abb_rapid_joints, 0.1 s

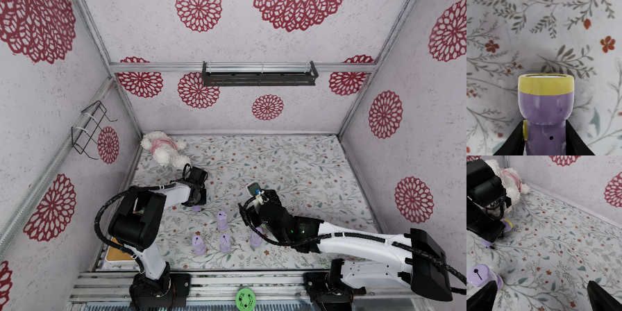R joints 65 71 43 -4 34 10, 233 -17 209, 81 41 -43, 51 -85 14, 93. L joints -19 101 50 -20 -9 -20, 340 216 16, 37 3 -93, 5 -100 -2, 41. Camera -131 53 888, 64 -1 -77, -1 -100 0
T_ROB_R: MoveAbsJ [65.0,70.7,43.3,-4.4,33.7,10.4], vmax, fine, tool0;
T_ROB_R: g_MoveTo 93.0;
T_ROB_L: MoveAbsJ [-18.9,100.6,49.8,-20.1,-8.8,-20.4], vmax, fine, tool0;
T_ROB_L: g_MoveTo 41.0;

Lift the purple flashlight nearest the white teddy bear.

T_ROB_R: MoveAbsJ [65.5,72.2,42.6,-1.1,35.1,9.9], vmax, fine, tool0;
T_ROB_R: g_MoveTo 93.8;
T_ROB_L: MoveAbsJ [-19.1,99.5,50.7,-21.7,-8.0,-20.9], vmax, fine, tool0;
T_ROB_L: g_MoveTo 0.0;
